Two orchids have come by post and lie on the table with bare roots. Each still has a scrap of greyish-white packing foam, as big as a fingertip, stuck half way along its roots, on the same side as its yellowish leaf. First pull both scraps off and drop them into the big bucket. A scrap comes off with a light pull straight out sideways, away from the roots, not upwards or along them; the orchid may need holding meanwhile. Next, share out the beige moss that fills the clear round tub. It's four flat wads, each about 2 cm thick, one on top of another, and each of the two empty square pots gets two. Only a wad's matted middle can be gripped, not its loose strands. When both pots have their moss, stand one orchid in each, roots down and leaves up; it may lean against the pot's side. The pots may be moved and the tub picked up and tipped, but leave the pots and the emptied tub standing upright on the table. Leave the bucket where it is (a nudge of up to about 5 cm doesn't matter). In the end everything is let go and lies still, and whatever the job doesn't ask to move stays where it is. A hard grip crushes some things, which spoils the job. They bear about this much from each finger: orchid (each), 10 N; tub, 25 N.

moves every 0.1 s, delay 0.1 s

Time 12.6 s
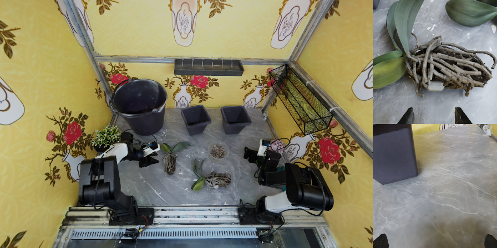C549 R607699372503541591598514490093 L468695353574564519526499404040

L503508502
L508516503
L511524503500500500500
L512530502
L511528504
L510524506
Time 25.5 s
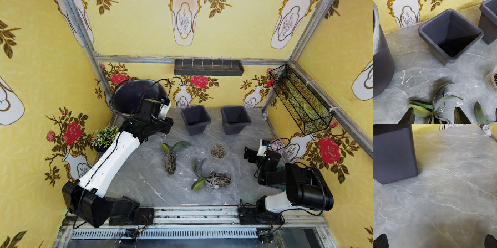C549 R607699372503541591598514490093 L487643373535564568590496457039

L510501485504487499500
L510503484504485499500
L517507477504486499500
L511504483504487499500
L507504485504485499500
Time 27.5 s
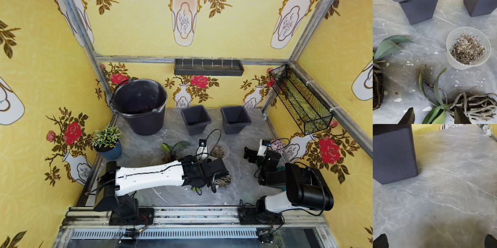C549 R607699372503541591598514490093 L525663332515569571599496484039

L508507486504488501500
L509508486505488501500
L515510482505488501500
L510509484505491502500
L507512487505490503500
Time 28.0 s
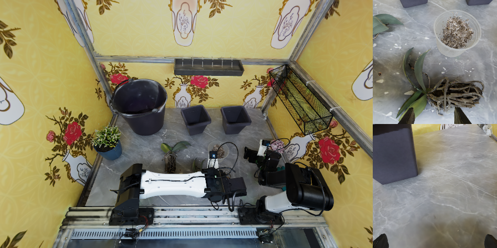C549 R607699372503541591598514490093 L535669322509571570600494492039

L507514489505490503500
L513519487505490503500
L508516489505492504500
L506519491505492504500
L504519494504492504500
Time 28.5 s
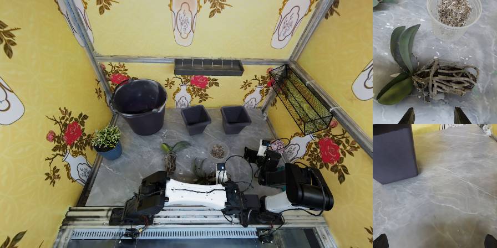C549 R607699372503541591598514490093 L543678315502572569600496502039

L506521494504493504500
L504522494503494505500
L500514496503496505500
L498510497503496505500
L497507498503497505500
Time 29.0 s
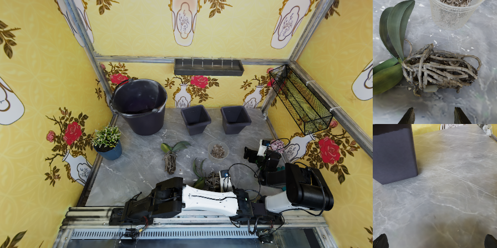C549 R607699372503541591598514490093 L547687312497572569600496509039

L497509498503497505500
L495509499503498506500
L494508499503498506500
L495506499503499506500
L495506499503499506500
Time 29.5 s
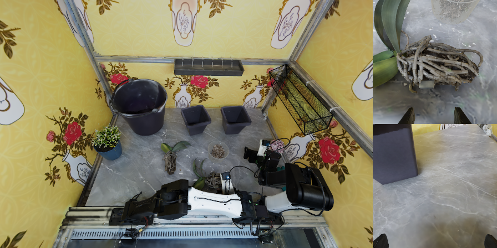C549 R607699372503541591598514490093 L549691310494573568599497512039

L495507499503499506500
L493505500503499506500
L492502500503500505500
L492499501504500505500
L492498501504500505500
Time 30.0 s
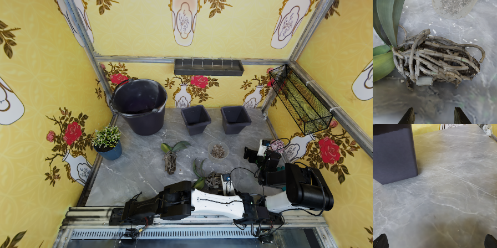C549 R607699372503541591598514490093 L550694310493573568599497514039

L492498501504500505500
L492498502504500505500
L493498502504501505500
L495498503503501504500
L497498503503500502500
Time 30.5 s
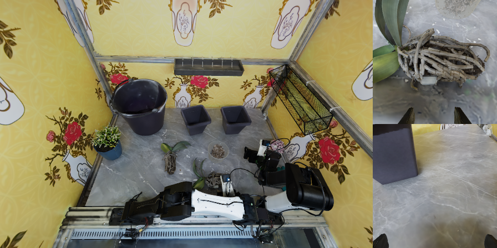C549 R607699372503541591598514490093 L549694309491573568599500514039

L498498503
L500499502
hold
hold
hold
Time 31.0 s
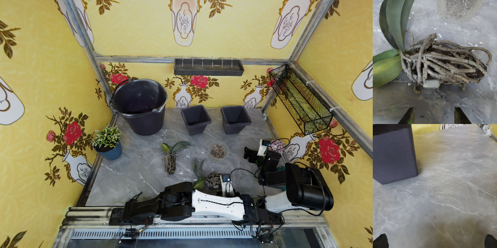C549 R607699372503541591598514490093 L548693310489571570599501514039

hold
L499507503501500500500
L498514506503500501500
L496521509505499501500
L495527510506499501500
L496527512506498500500
L498525513505498499500
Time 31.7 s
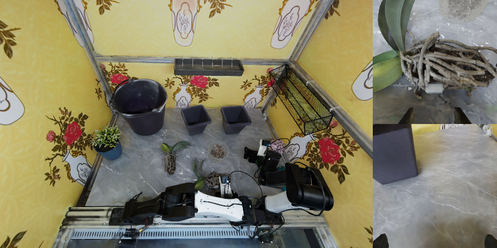C549 R607699372503541591598514490093 L547698312488567573599503514039

L500520513504499498500
L499517515502499498500
L498514516
L498513517
L499510513
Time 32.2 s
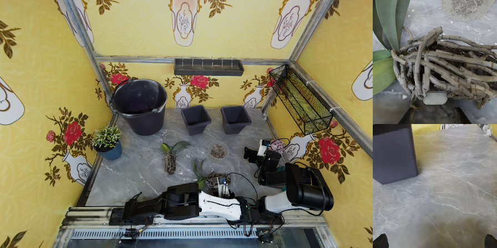C549 R607699372503541591598514490093 L546705315487564576599502515039

L500506508
L500504505
L499503504
L498503504500501500495
L498503504500500501495
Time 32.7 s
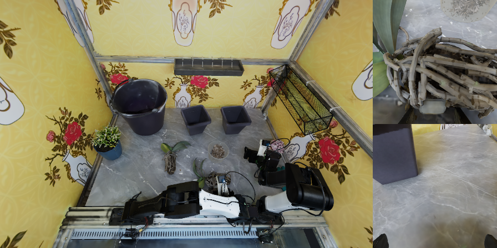C549 R607699372503541591598514490093 L546706317488564576599501515039

L499501504500500500495
L501499503500500499495
L501498502500500499495
L500498500500500500495
L500498500500500500495
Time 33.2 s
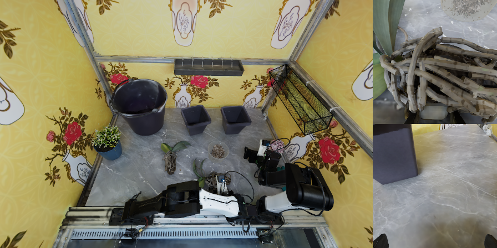C549 R607699372503541591598514490093 L546707318488564576599501515030

L499498500500500500495
L499498500500500500495
L500498500500500500495
L500498500500500500495
L500498500500500500495
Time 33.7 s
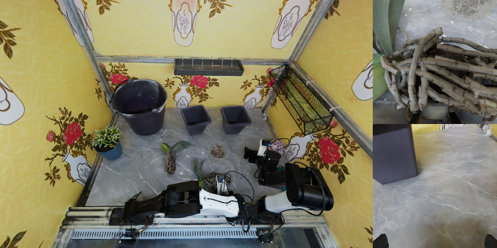C549 R607699372503541591598514490093 L546707318488564576599501515024

L500498500500500500495
L500499497500500500509
L501501494
L502501489
L503502484
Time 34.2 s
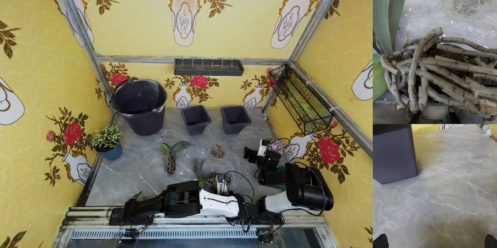C549 R607699372503541591598514490093 L546707318488564576599501515024

L503502480
L505504476
L503506477
L502507481
L497495490
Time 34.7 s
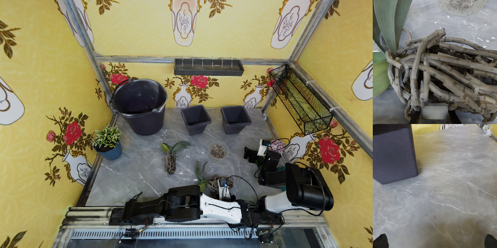C549 R607699372503541591598514490093 L547706312489564576599501514025

L494483497499498499500
L490466504
L488449507499499497500
L487444509500499496500
L486450511
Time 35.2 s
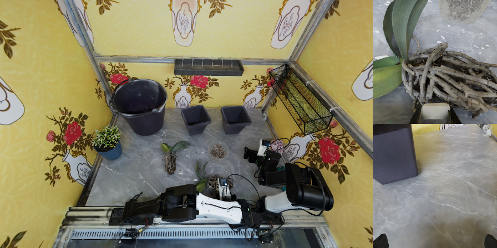C549 R607699372503541591598514490093 L546697312490564576599498514025

L489472507
L492489502500500504500
L496497499500500503500
L498498499
L500498499
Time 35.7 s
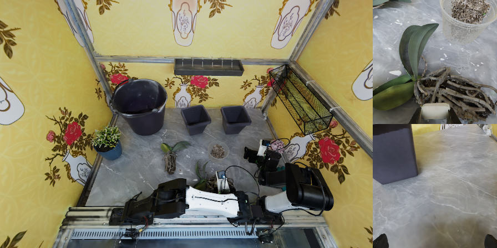C549 R607699372503541591598514490093 L543687315490564576599497515025

L500498499
L501498499
L501499499
hold
hold
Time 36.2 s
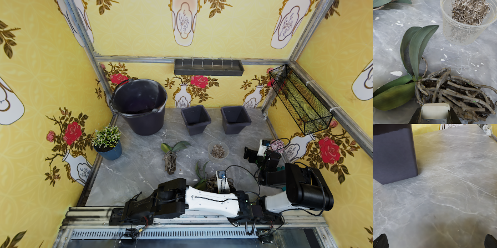C549 R607699372503541591598514490093 L543687315490564577599498515025

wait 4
L492494509500502500500
L482487518500505500500
L474480526501507500500
L475471532501508497500
L480469533502509495500
